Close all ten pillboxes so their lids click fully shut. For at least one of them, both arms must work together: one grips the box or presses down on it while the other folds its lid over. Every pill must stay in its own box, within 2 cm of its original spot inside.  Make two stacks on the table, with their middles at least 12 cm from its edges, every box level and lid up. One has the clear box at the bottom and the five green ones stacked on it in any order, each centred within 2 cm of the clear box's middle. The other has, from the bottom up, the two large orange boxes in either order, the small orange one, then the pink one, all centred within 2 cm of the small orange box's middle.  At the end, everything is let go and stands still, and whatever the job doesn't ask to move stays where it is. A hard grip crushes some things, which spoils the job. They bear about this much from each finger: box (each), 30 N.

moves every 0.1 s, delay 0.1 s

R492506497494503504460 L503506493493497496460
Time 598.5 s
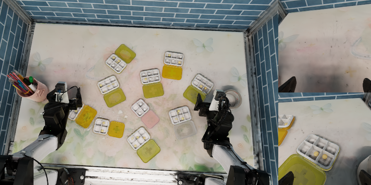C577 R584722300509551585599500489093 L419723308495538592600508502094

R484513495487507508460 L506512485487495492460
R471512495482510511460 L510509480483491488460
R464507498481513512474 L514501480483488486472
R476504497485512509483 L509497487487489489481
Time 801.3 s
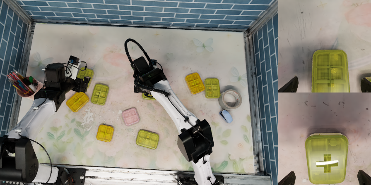C577 R517725309505600508599496487088 L432723323520573565596499472088

R503491500501499503500
R503491500501499503500
R503491500501499503500
R502491500
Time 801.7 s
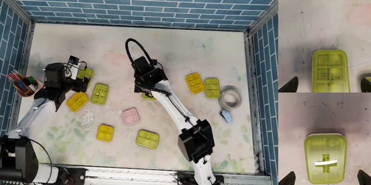C577 R517724309505600508599496487088 L432723323520573565596499472088

R501494501
hold
R500503499
R500503499
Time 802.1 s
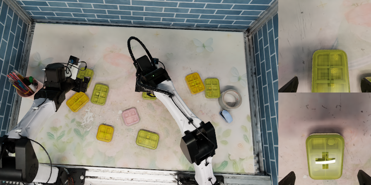C577 R517722309502600510599499488088 L432723323520573565596499472088

R500502500
hold
hold
R499510499
R498518498
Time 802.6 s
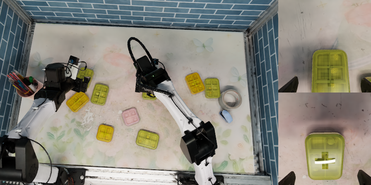C577 R517723309502600509599499488088 L432723323520573565596499472088

R498527497
R497528498
R496525501
R496524503
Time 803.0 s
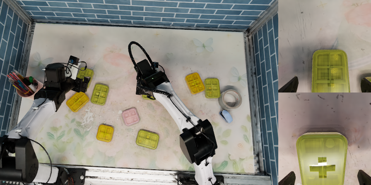C577 R518730307503600508599498488088 L432723323520573565596499472088

R497521503
R497520502
R498517501500501500488
R498515499499501499488
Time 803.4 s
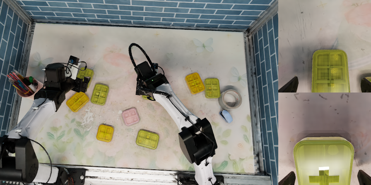C577 R517733308502599510599499488086 L432723323520573565596499472088

R499513498499501499493
R500513498
R500513497
R500512497
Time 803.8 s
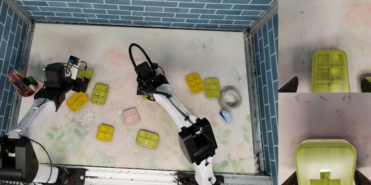C577 R517734309501599511599500488077 L432723323520573565596499472088

R500511497498501498490
R500510497498501498490
R500509497498501498495
R500508497
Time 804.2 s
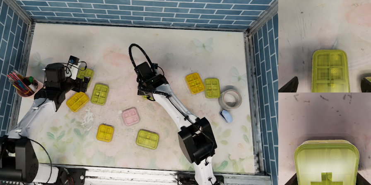C577 R517735309501599511599500488070 L432723323520573565596499472088

R500507497
R500507497
R500507497
R500507497
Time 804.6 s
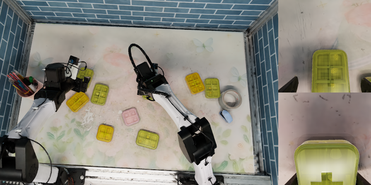C577 R517734309502599511599499487070 L432723323520573565596499472088

R500507497
R500507498
R503496493496499498500
R506485488494499497500
R504473491496496498500
R504461493498493500500
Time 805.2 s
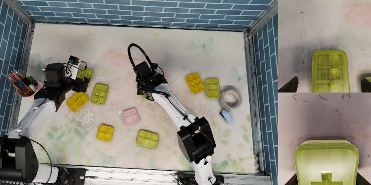C577 R517734308504600509599498487070 L432723323520573565596499472088

R507458495502486502500
R510456496505479504500
R520458488506474505500
R528458484507472506500
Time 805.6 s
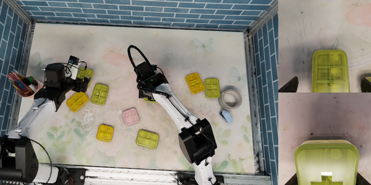C577 R520731304506600505600494498070 L432723323520573565596499472088

R522461493508479506500
R521466494508477506500
R521472491508474506500
R518476489506478506500
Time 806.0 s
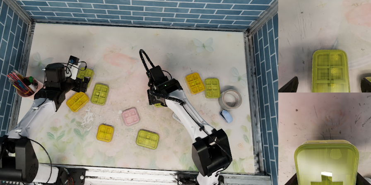C577 R529727299503600505598496518070 L432723323520573565596499472088

R522474488506477506500
R523473490508475506500
R519475490507479506500
R521475487507477506500
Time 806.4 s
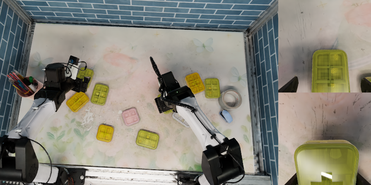C577 R539727291502600503592497538070 L432723323520573565596499472088

R522476486507474506500
R518478488506478505500
R521478486507476505500
R521479486507474506500
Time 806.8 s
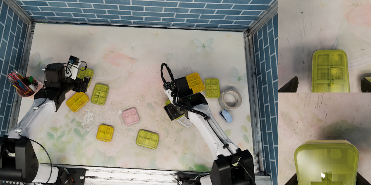C577 R545726287499600503585499553070 L432723323520573565596499472088

R518481485506477506500
R517480488506479505500
R513481489506479505500
R512482487505480505500
